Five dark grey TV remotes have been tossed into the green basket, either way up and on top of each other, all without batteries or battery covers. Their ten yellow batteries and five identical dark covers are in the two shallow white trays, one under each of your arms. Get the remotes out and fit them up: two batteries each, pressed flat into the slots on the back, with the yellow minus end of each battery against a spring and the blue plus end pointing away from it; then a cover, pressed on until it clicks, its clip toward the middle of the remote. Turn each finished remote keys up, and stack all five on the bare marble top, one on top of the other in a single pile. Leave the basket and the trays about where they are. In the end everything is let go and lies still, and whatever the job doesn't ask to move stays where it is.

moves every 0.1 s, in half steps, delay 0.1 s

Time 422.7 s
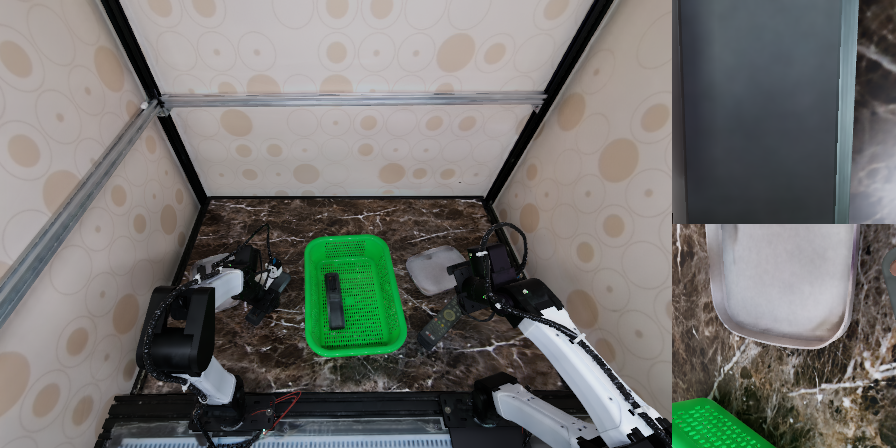C550 R579676347496581559530557424072 L450718355518596523588495453064

L489402519514502503500
L477410516512510507500
L465420511507518511500
L447436514505532514500
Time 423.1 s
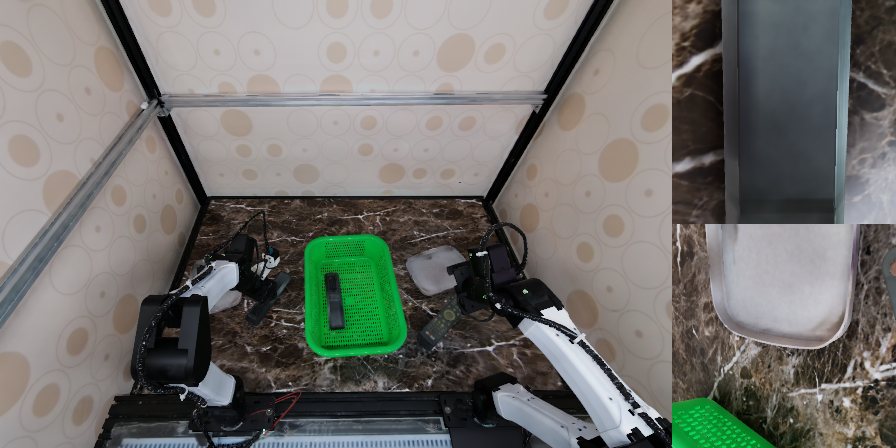C550 R579676347496581559530557424072 L448708357517595524587496452064

L435448515505544516500
L427462515503552516460
L429472513501560516460
L431470513501564514475
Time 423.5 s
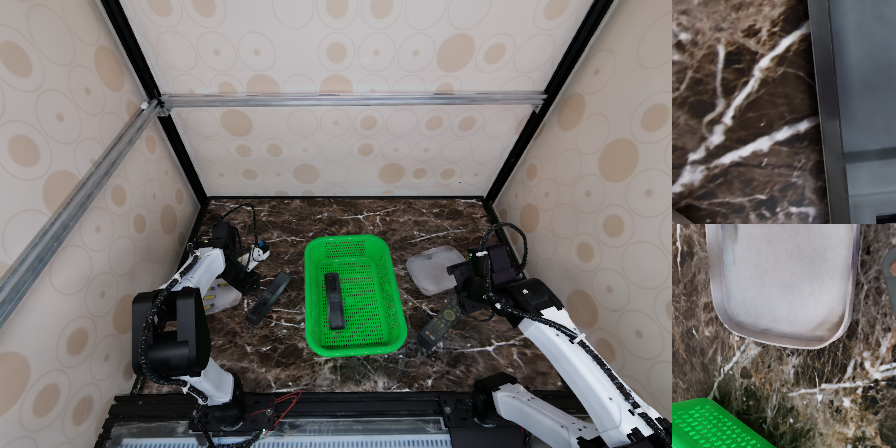C550 R579676347496581559530557424072 L436704361515597521578501437026

L433468515503566512500
L431466515503566508500
L433466513504568506500
L433466511502568504500
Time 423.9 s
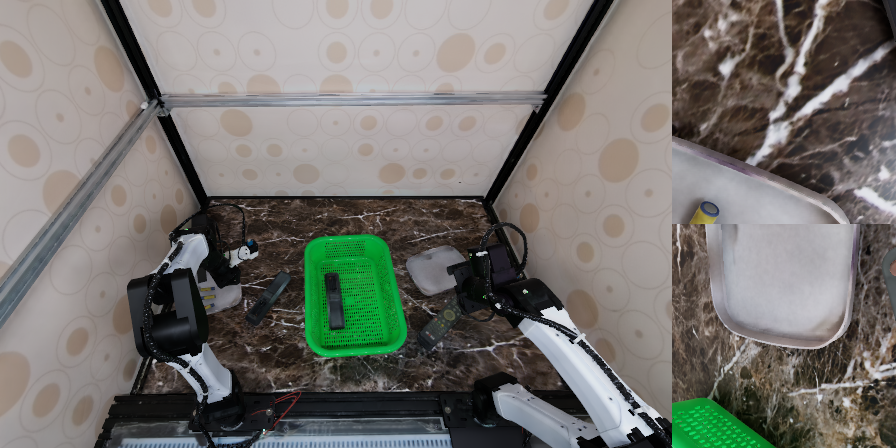C550 R579676347496581559530557424072 L423703365516598515559503419022

L439468508502564502500
L462470501504552500500
L470474498504546500500
L476476496502542498500
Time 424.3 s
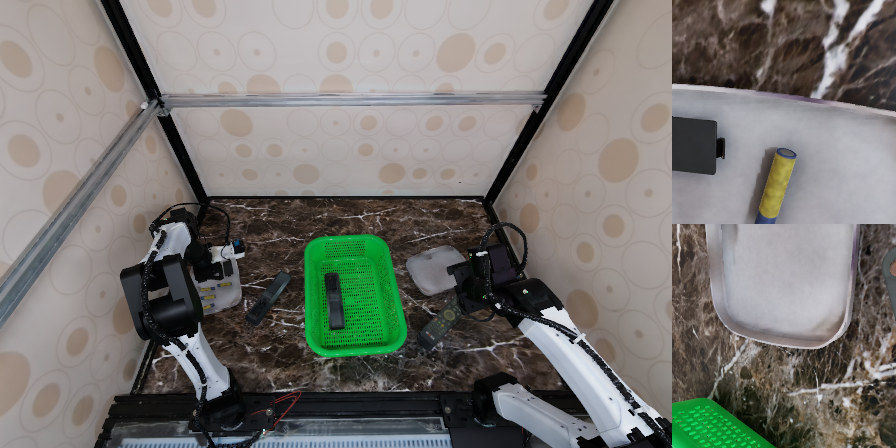C550 R579676347496581559530557424072 L414702367517598510538503408022

L474478504504538498500
L478478500504528498500
L486482497504524498500
L492482497504520498500
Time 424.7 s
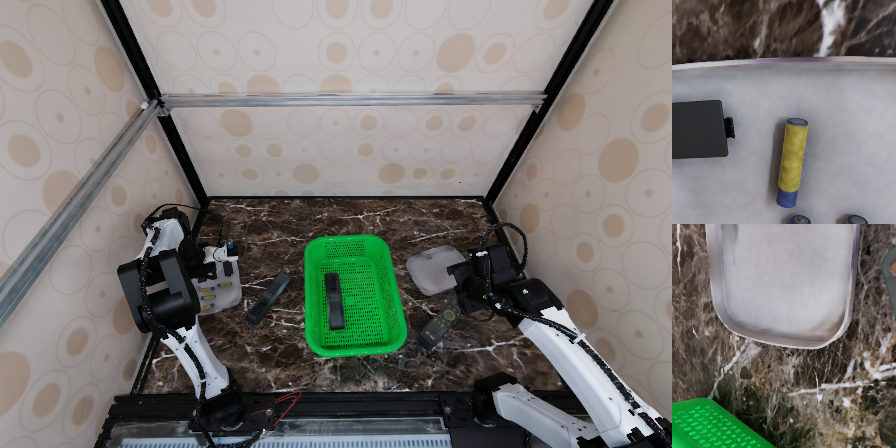C550 R579676347496581559530557424072 L409703368519598507525502403022

L492484501504518496500
L490486501504516496500
L492488501504512498500
L496490500504510498500
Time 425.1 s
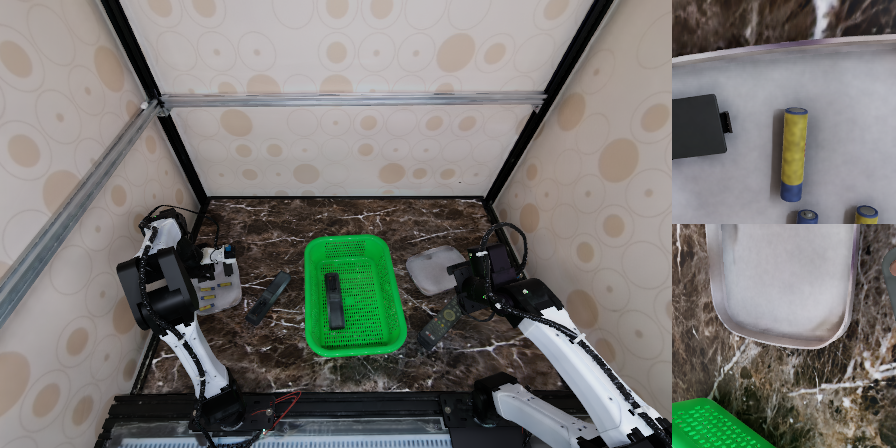C550 R579676347496581559530557424072 L408705368520598506520502402022

L500486500506508498500
L500484500506506498500
L500482500506504498500
L502482500506504498500
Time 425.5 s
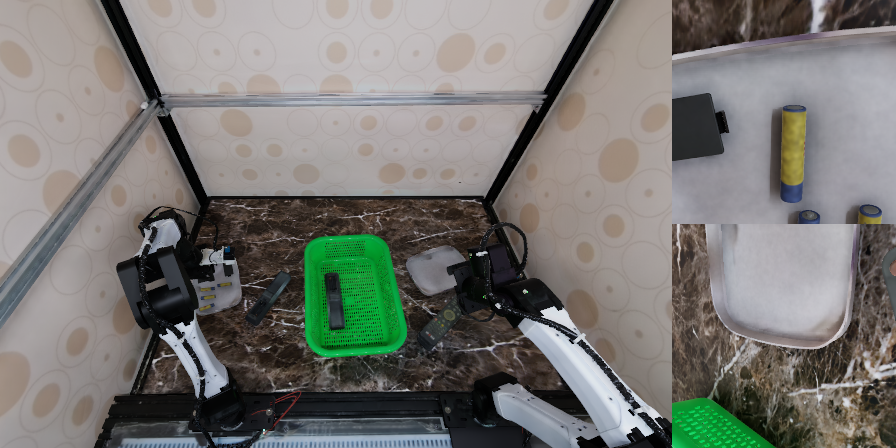C550 R579676347496581559530557424072 L407705368521598506518502402022

L502482500504504498500
L502482500
L500484498
L500484498
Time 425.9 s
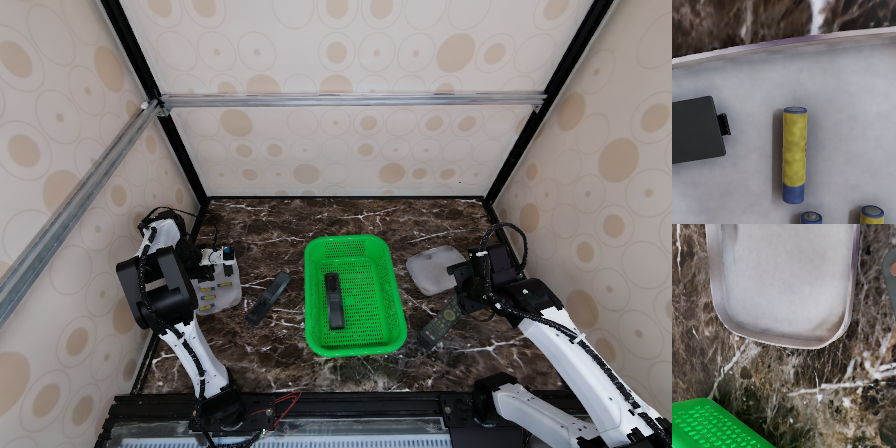C550 R579676347496581559530557424072 L408705368522597506516503401022

L500484500
L500484502
L500484502
L500488502
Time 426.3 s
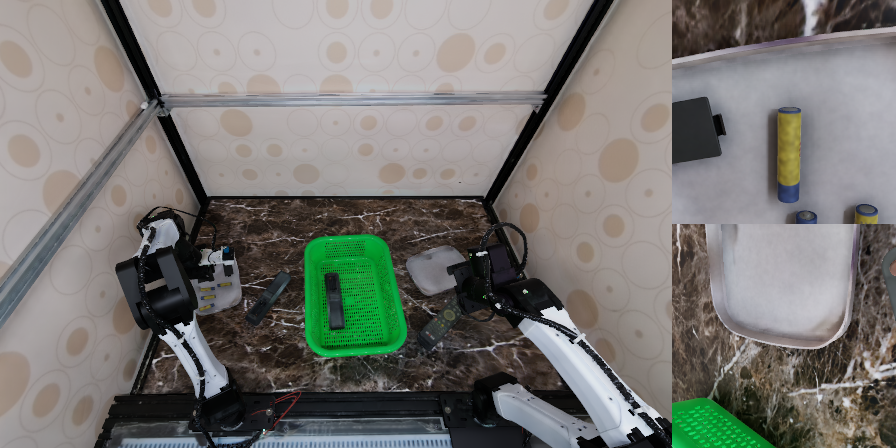C550 R579676347496581559530557424072 L408704368522597506516503401022

L500492502
hold
hold
hold
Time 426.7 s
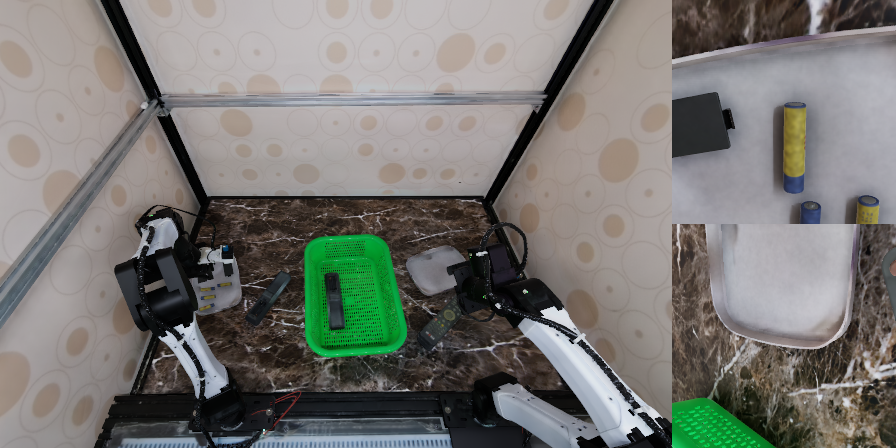C550 R579676347496581559530557424072 L408703368522597507516504401022

L500504500
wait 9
L502516500
L504530500
L506552500
L506566498
L504568500
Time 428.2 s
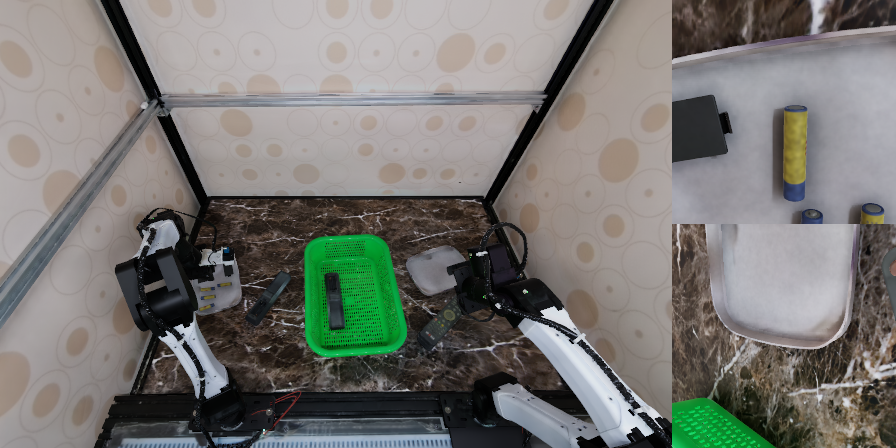C550 R579676347496581559530557424072 L408707367522597508516504401022

L504564504496500500500
L504558506
L504552504
L504546498494500498500
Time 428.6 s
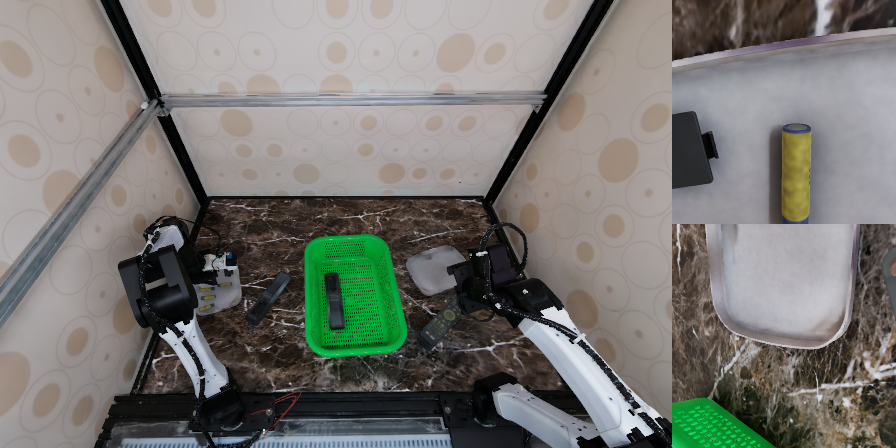C550 R579676347496581559530557424072 L408713368522597508516504401022

L504538496494500498500
L504538494492500497500
L504538494492500497500
L504538494492498497500
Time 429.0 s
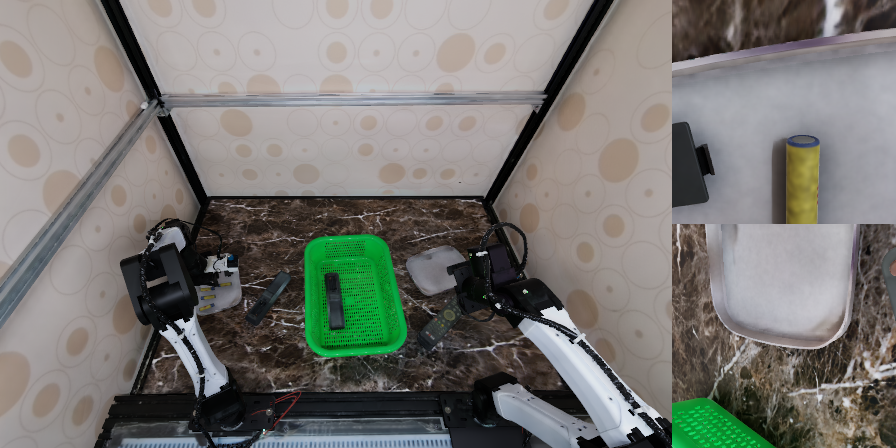C550 R579676347496581559530557424072 L408716369522597507516503401022

L504534494492498497500
L504530494494498498500
L505526492494498498500
L504522494
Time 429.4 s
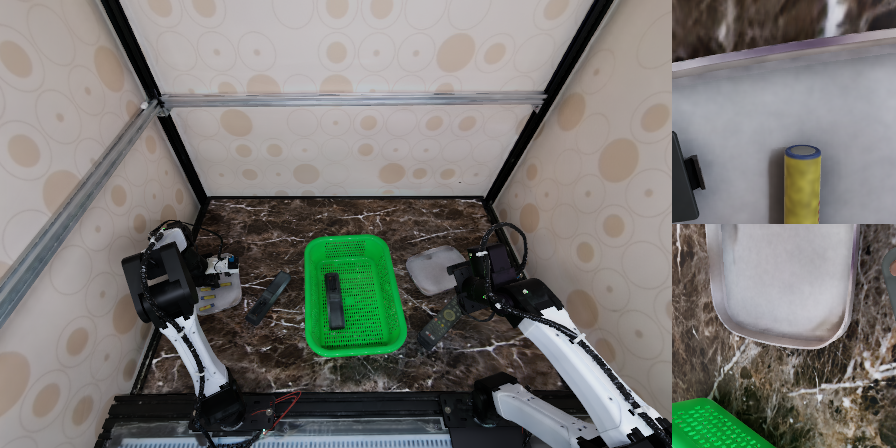C550 R579676347496581559530557423072 L408718369522597506516502401022

L505522492494500498500
L507522492494500498500
L507522492494500498500
L505518492
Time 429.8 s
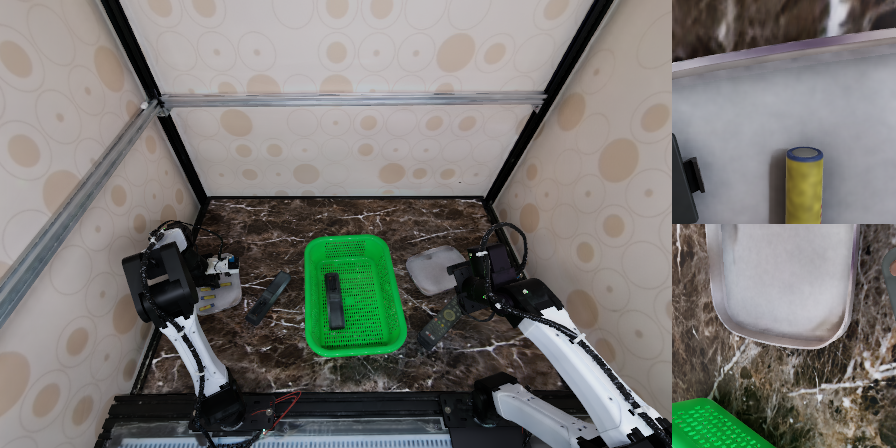C550 R579676347496581559530557423072 L408719369523597505516501401022

L504512494
L504506496
hold
hold
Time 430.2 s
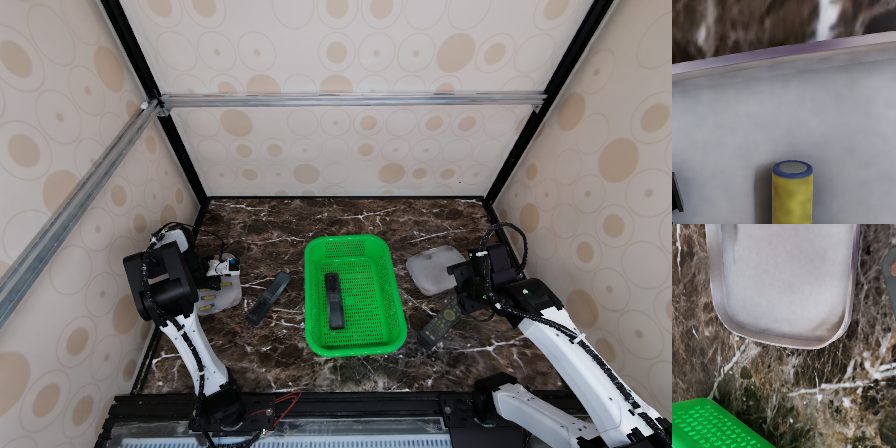C550 R579676347496581559530557423072 L408720368523597504516500401022

hold
L502500498500500500478
L502502498500500500478
L500502498498500502491
L500502498498500502491
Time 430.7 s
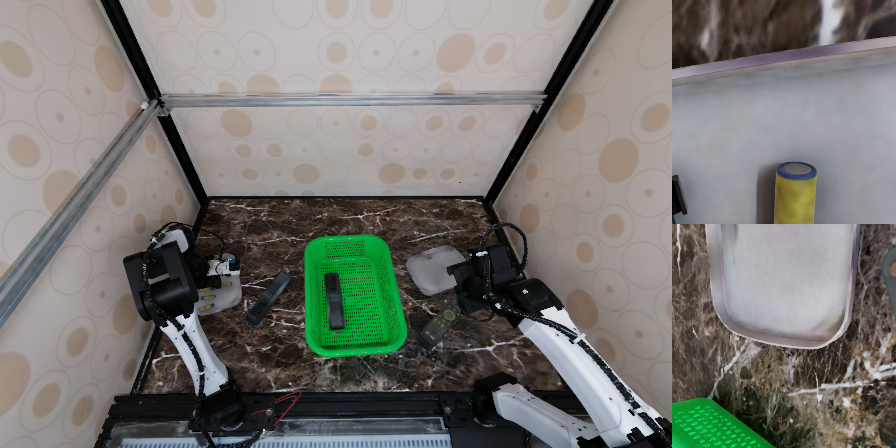C550 R579676347496581559530557423072 L408720368524597504516500401009

L500502498498500502491
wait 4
L498500496
L498500496
L498502496
L498500496
L498488498
L498476498
L498472496
L496466496
L496452498
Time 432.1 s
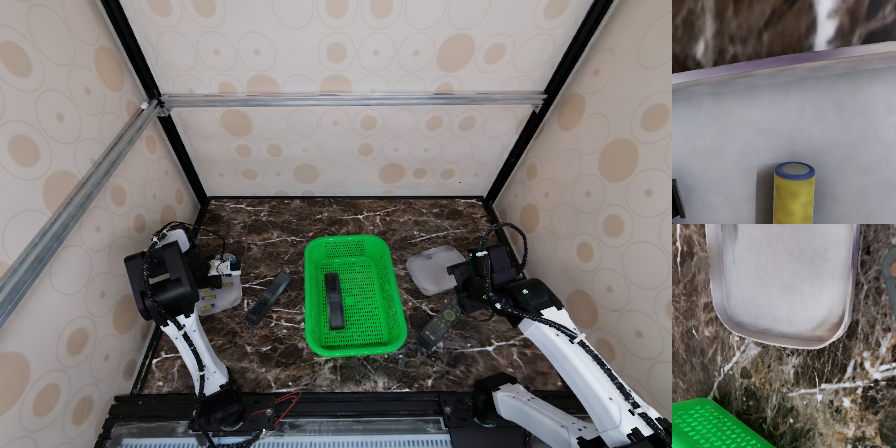C550 R579676347496581559530557423072 L409720367524597502516498401009

L494438502
L498426502502492504492
L504418496502486506492
L519420485497476508492
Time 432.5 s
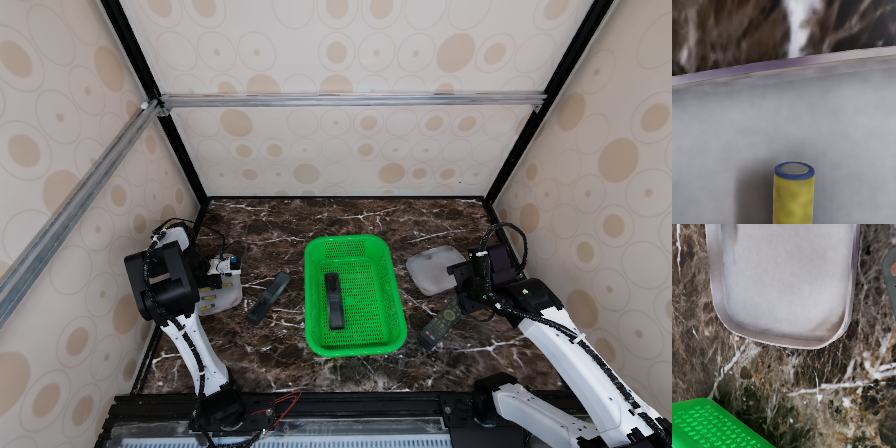C550 R579676347496581559530557423072 L410717366524597499518495402009

L528426476495468512492
L539442465491460513492
L544458453485454515492
L544464453487448517492
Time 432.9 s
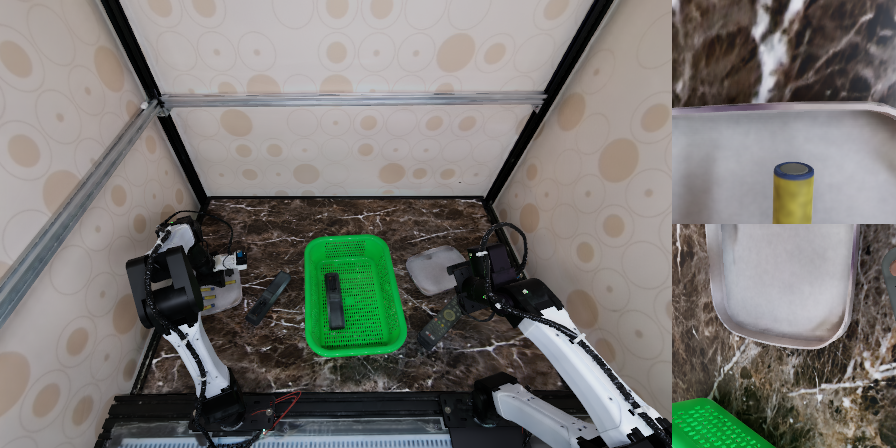C550 R579676347496581559530557423072 L417710362519598497532491406009

L539464455489444517492
L537462459493442520492
L537462463496442522492
L537464463498442522492
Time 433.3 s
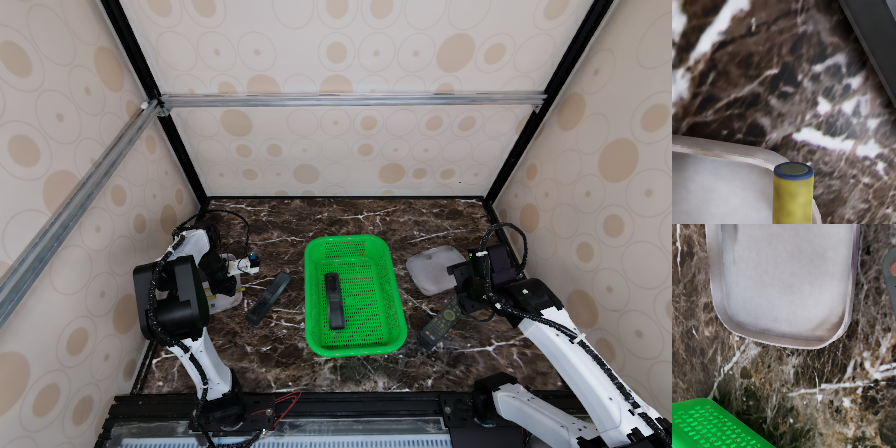C550 R579676347496581559530557423072 L426708354511599492553487416009

L539468463500442522492
L537468467504440522492
L532468470506442523492
L517472483509454519492
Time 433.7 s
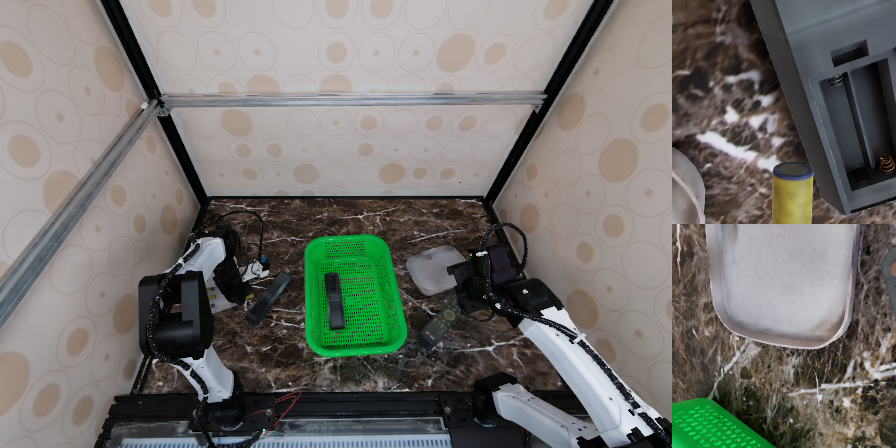C550 R579676347496581559530557423072 L435706346503599490572491431009

L513478487509458515492
L509486489509464513492
L511490489509468513492
L508492499511474511492
